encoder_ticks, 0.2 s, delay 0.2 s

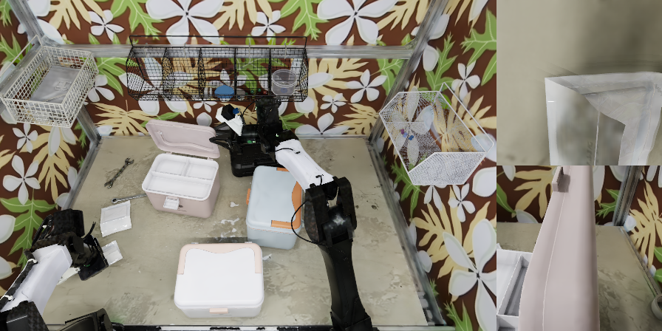R joints 19 132 118 -9 -57 -27, 515 44 247, 17 96 -22, 98 -14 13, 38. L joints 19 66 33 -41 -1 -107, 204 375 45, 24 9 -97, 79 56 25, 42. Camera -106 -59 876, 63 0 -78, 0 -100 0
2270,3552,3396,1948,1401,1740,38,2259,2796,2423,1584,2041,828,42

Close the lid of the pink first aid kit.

2271,3546,3387,1947,1405,1708,38,2260,2790,2439,1549,2042,829,42
